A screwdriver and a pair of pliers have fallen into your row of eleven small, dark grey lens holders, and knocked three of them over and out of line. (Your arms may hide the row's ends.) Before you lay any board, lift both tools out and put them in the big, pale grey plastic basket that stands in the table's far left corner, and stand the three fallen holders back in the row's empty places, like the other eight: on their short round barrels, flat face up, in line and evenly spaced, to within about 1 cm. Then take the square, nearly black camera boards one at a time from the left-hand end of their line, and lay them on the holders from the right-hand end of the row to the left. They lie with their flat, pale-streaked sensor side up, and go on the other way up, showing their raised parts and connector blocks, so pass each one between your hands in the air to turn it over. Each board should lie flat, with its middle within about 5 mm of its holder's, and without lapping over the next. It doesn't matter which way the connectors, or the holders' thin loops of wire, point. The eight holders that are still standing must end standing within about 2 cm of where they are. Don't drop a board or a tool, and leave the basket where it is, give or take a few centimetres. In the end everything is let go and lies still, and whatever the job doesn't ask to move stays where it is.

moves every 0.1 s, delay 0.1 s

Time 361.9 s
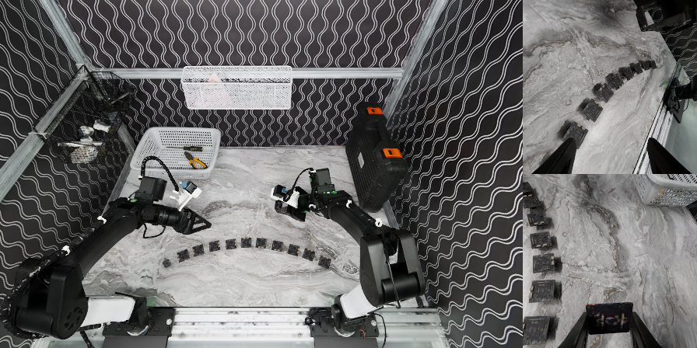C551 R511682363424558529520478596037 L456678344584553514550435443065

R467450492518488525500 L530466518496501469500
R467449491518488525500 L529466516497503472500
R467448490519487525500 L528466515498504474500
R468448489519487524500 L526467513499505477500
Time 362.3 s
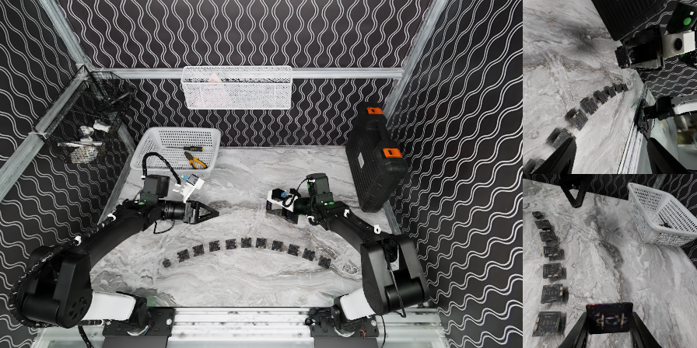C551 R502677359411539525515473595037 L465672349594531512533420450065

R469447489519486524500 L524469511500505479500
R470449490519486522500 L522472509501505481500
R471454490518486521500 L521474506501505483500
R472463493516487519500 L521478504502506484500
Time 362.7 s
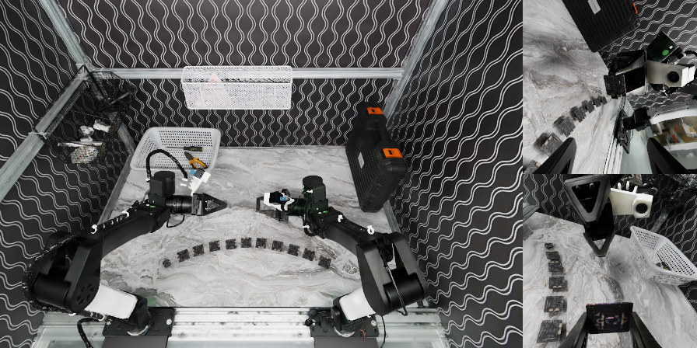C551 R493668355403518517509463593037 L472667352599515508517413454065

R473469495515488518500 L521480502502506485500
R478472497513491515500 L521483500503505488500
R483474498512494512500 L519484498504503491500
R488473498510496509500 L516483498506502493500
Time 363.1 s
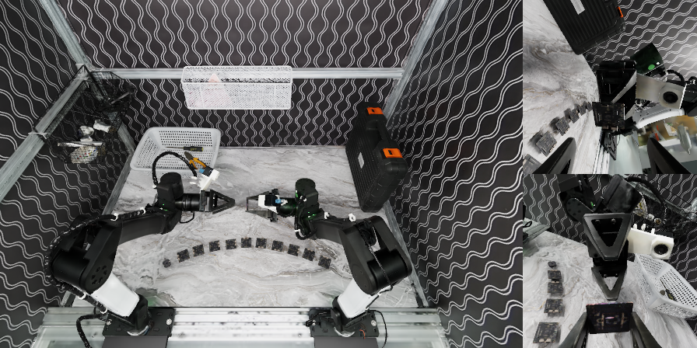C551 R486667354400506507505459591037 L479666352600505502505410457065

R491476500509497508500 L511486500506500494500
R494479501507498506500 L509489503505499496500
R496481503506499505500 L509490504505498496500
R497480503506500504500 L510490505505498497500
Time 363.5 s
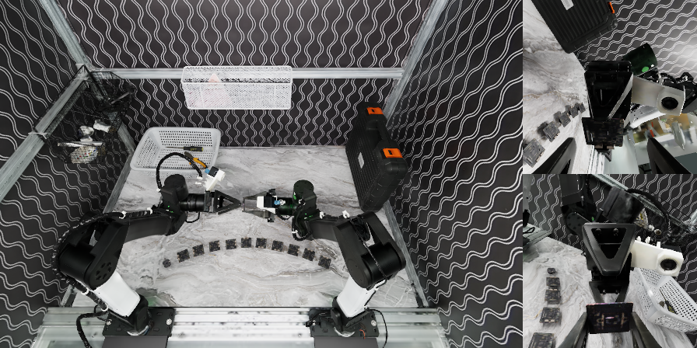C551 R485665353400502505504456590037 L482665351600502499502410456065

R497481503506500504500 L508490505506498497500
R497482503505500504500 L507489506506497497500
R497483503505500503500 L506488507506497497500
R498488502503501502500 L505488506506498497500
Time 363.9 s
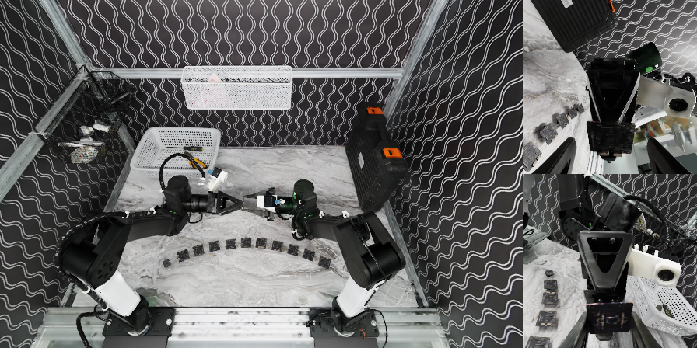C551 R484662354400499505504453588037 L484665351600502500502410456065

R499494501 L504489506506498497500
R500498500 L502489506506498497500
R501498500 L502490506506498497500
L502489506506498497500
